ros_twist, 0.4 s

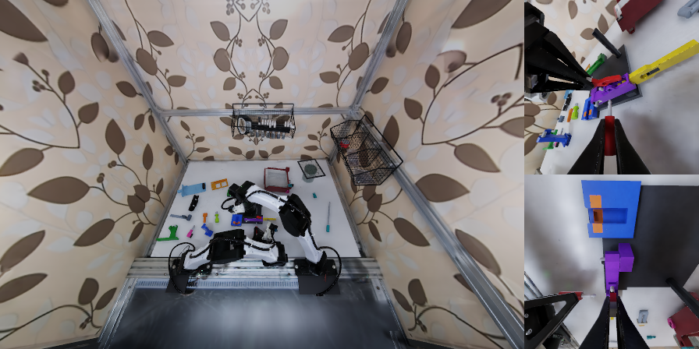R 240 10 85, 0 -7 -100, 100 -3 1, 8. L 169 -16 54, 88 33 -35, -2 -70 -71, 12. Camera -140 -64 896, 64 2 -77, 1 -100 -2

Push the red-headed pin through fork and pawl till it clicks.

right_twist: {linear: {x: 0.000, y: 0.001, z: -0.001}, angular: {x: 0.00, y: 0.00, z: 0.00}}
right_gripper: {position: 0.000}
left_twist: {linear: {x: -0.001, y: 0.000, z: 0.001}, angular: {x: -0.01, y: 0.00, z: 0.00}}
left_gripper: {position: 0.000}
